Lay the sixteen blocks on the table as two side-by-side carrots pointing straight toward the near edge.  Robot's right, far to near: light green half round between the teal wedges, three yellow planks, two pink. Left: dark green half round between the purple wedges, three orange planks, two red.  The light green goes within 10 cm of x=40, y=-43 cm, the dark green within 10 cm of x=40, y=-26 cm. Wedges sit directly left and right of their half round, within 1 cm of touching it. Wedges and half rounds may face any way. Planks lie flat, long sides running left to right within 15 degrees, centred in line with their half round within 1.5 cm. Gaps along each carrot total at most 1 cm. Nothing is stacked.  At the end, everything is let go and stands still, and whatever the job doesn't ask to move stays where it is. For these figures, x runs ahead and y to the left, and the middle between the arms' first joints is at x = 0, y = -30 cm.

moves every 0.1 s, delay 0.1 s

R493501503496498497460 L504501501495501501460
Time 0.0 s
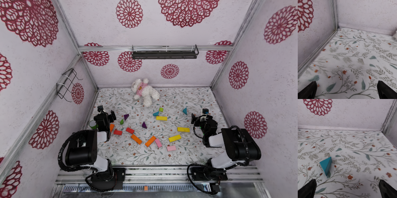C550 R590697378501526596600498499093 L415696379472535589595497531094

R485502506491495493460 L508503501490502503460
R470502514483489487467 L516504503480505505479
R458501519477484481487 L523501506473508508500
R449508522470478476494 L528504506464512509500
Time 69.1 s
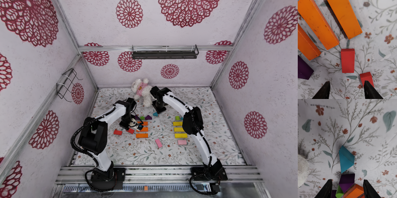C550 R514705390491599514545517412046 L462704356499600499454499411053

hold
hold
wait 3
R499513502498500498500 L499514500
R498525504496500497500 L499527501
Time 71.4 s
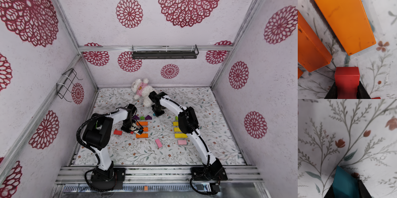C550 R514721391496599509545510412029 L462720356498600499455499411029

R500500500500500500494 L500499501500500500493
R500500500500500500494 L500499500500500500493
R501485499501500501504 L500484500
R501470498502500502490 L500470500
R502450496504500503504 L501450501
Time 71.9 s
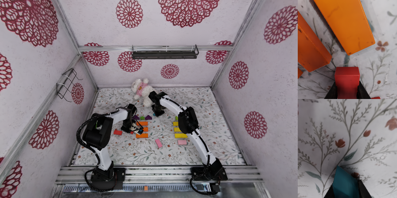C550 R514721391496600509545510411028 L462719356498600498455498411029

R502431495506500505500 L501436501
R508431496507504505500 L505445491500496500490
R514437497506507505500 L510462479498493500490
R529457494504515504500 L521485462496485501504
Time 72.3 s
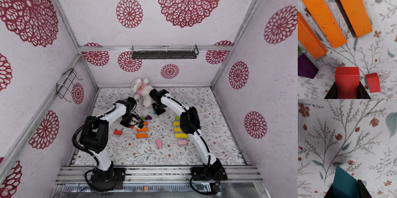C550 R515711389495599511545512411028 L463704359499600502456501410029

R543478489500521501500 L533496454496479500500
R558491488498529500500 L543501448498472500500
R562491495501533501500 L547501446499466499490
R553489498504530502500 L542501455501466498490
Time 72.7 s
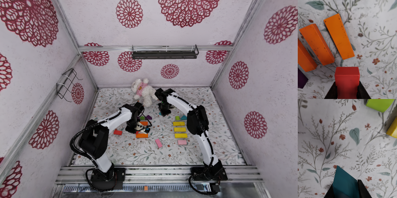C550 R528709383500600505527505404028 L474703345497600498470497405029

R543487501507526502500 L535500464501467498504
R523485505508517503500 L521499481502475497500
R509484506507510503500 L511497493502482497490
R502483507507505503500 L504496498502489497490
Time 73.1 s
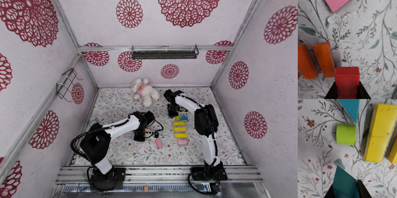C550 R542710382502600505504505400028 L484705333497600497493497400029

R501483505506503502500 L503496499502494497504
R502483504505503502500 L503495498502497497500
R503483503505502502500 L503495498502498497500
R503485502504502501500 L503495499501499498490
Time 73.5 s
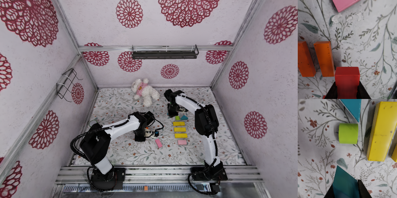C550 R542709383501600507502507400028 L484705333498600498500498400029

R503489501503501501500 L502497500
R502496501 L502499500500500499504
R502502500
R501504499
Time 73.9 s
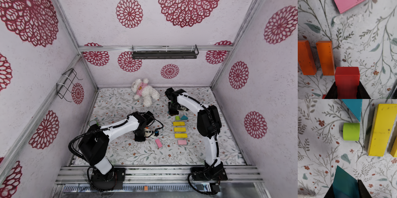C550 R542705383500599511500511401028 L484704333499600499501499400029

R500504499 L501500500500501500490
R500503500
L500500500500501500504
hold
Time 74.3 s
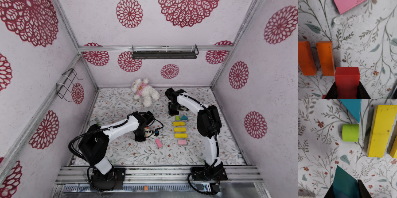C550 R542705383500599510500510401028 L484704333499600498501498400029

hold
L500500500500501500490
hold
L500500500500500500504
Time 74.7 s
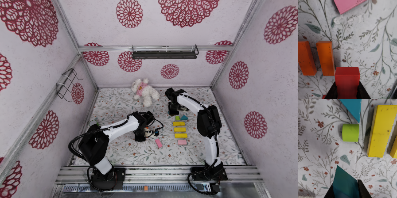C550 R542705383500599510500510401028 L484704333499600498501498400029

R500514501 L501513500
R501527502499501500500 L501527501
R501539502 L501538500500499500490
R501545501 L501544501
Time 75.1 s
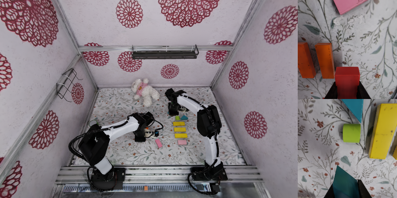C550 R542708383500599511500511401028 L484707333500600499501499400029

R503539502 L503538502500500500504
R505531502 L504530504
R503518503 L504518504
R501511503 L502511503
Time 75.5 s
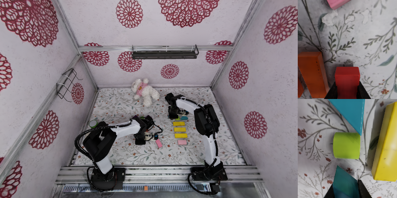C550 R544719383501600509499509400028 L484717333499600499501499400029

R499507501 L500508500
R499507499 L498508498
R500507497 L497508497
R500507497 L497507497498499502500
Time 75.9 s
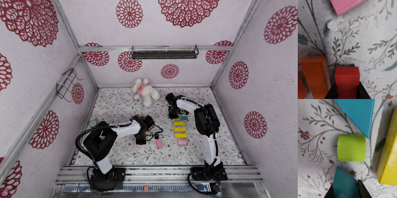C550 R544719384500599511498511401028 L485718334501600500501500400029

R501507496 L497506497498499502490
R501506496 L498504498
R500504497499499500515 L499502499499499501514
R499501499499499501515 L500501500500499500514
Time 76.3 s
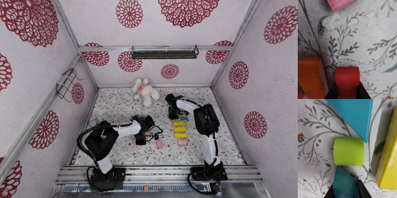C550 R544721384500599510499510401030 L485719333500600499501499400030

R499500500500500501510 L500500500500499500510
hold
hold
hold
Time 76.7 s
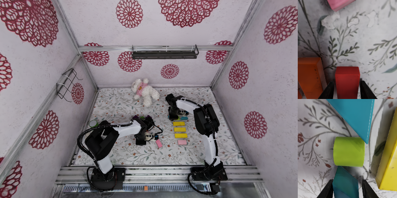C550 R544721384500599510499510401042 L485720333500600499502499400042

R500485498 L500485500
R500470497 L500470500
R500450495 L500450500
R499432497 L502434502
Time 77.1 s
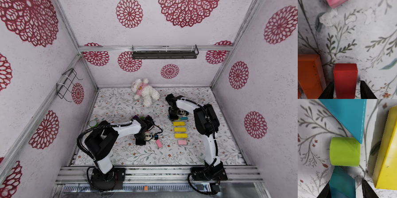C550 R545720383501600508499508400042 L484717333498600497502497400042

R497437494502493501540 L496445502501497499540
R496451488502486500540 L487465499499493501540
R493471477500471497523 L474487498496485503523
R489483472499459495500 L468494504497479502500
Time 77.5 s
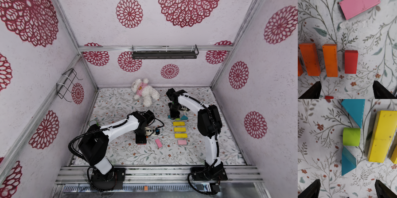C550 R544706383500600509506509401082 L485703335501600500505500400081

R483488466499446495500 L464495510499472501500
R480487464500438495500 L461496511500469500500
R479485465501433496500 L461496512500467500500
R478484467502431497500 L461497513501466500500
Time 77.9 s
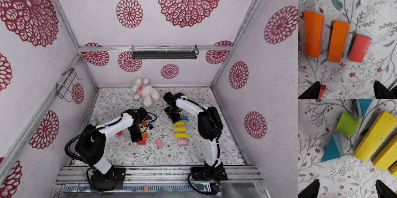C550 R539707372502600505553503415084 L474703338500600498532498405083

R478485469502429498500 L462497513501466500500
R477486469502429498500 L462497513501466500500
R477487470502429499500 L462496514502466500500
R476487470502429500500 L462496515502466500500
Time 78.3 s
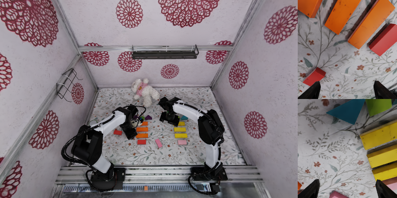C550 R533707360502600503595498468084 L461704342500600497563497423083

R476487470502428500500 L462497515502466500500
R476487471502428501500 L462497516503465500500
R476488470502428501500 L463497516503466500500
R476488470501429502500 L463498517502466500500
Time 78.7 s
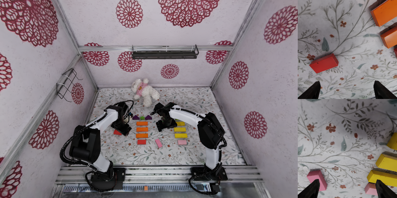C550 R526708349503600501593497536084 L449704345501600497586497450083

R476488470501429502500 L468499516502470500500
R476488470500429503500 L473498516502475501500
R476488469500429503500 L485496514503484501500
R476488468500428504500 L492494512503491501500
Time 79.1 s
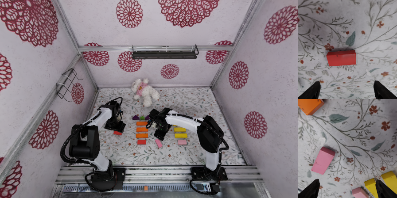C550 R521709338504600500549498587084 L440705347502600497597497477083

R479488471500437504500 L495494509503496501500
R482489475500447504500 L495495508503498501500
R487488485500465505500 L496495507503498501500
R491488492500480505500 L495495507503498501500
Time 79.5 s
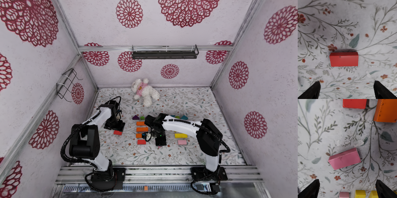C550 R517709329504600500491500600084 L439705348502600497598497482083

R494487496500490505500 L496495506
R494487497501494505500 L497496505
R494487497501497505500 L498498503
R495487497501498505500
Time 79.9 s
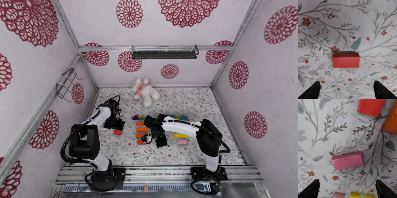C550 R516709329504600500479501598084 L439704350502600499599498483083

R495489497501499504500
R497493498
R498498498
hold
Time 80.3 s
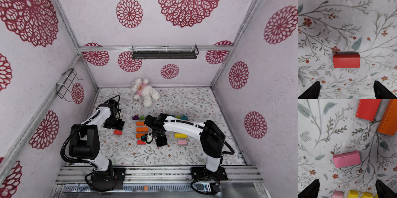C550 R515706328500600501478499598084 L438704350502600499599498483083

hold
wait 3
R500502501500496500500 L500513501
R500503501500493500500 L500526502
R501505502500487500500 L500538500
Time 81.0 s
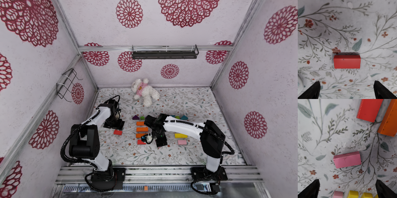C550 R515706328499600501477499597084 L438704351502600501599498483083

R502507501499483499500 L500547496
R503517501499486499500 L500540497
R503526501499491499500 L500531500
R503537501499496499500 L500519501
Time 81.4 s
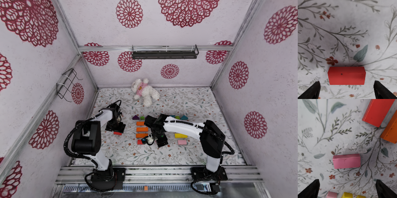C550 R515707328499600501464499593084 L438715350502600500599498483083

R500542502 L500513498
R498540503 L499510495
R498534504 L499510492497500500500
R498522504 L499509491496500500500
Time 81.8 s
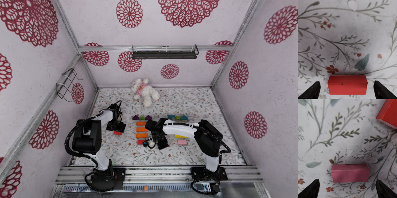C550 R516717328500600500462500593084 L438717353502600503599499483083

R498514503 L500510490496500500500
R500510502 L500508491496501500500
R502510501 L500505494
R503510500 L500501498499500500469
